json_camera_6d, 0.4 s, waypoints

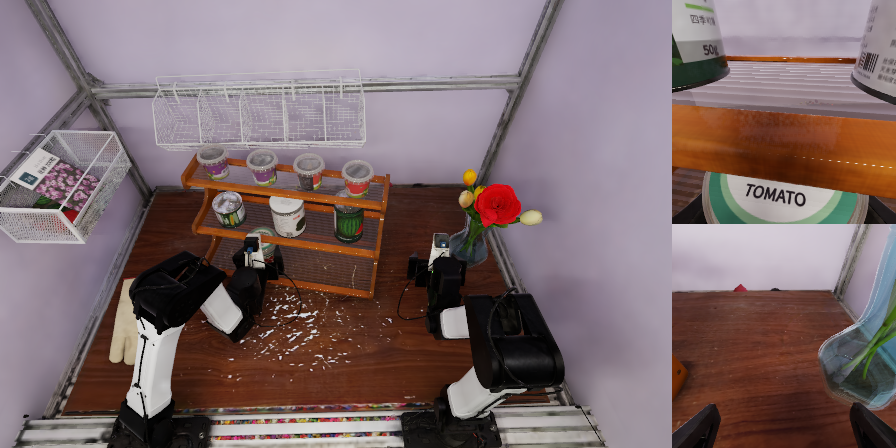R 258 87 928, 15 -49 86, 99 5 -14, 92. L -201 62 967, 2 -72 69, 100 2 -1, 78. Camera 871, 0 -65 -76
{"right": {"position": [0.258, 0.087, 0.928], "rotation": [-0.021, -0.871, -0.491, 0.989, 0.054, -0.137], "gripper": 0.092}, "left": {"position": [-0.201, 0.062, 0.967], "rotation": [0.005, -0.692, -0.722, 1.000, 0.018, -0.010], "gripper": 0.078}}

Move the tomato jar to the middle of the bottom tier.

{"right": {"position": [0.258, 0.087, 0.928], "rotation": [-0.021, -0.870, -0.492, 0.989, 0.054, -0.137], "gripper": 0.092}, "left": {"position": [-0.150, 0.064, 0.964], "rotation": [0.009, -0.688, -0.725, 0.993, 0.094, -0.077], "gripper": 0.073}}
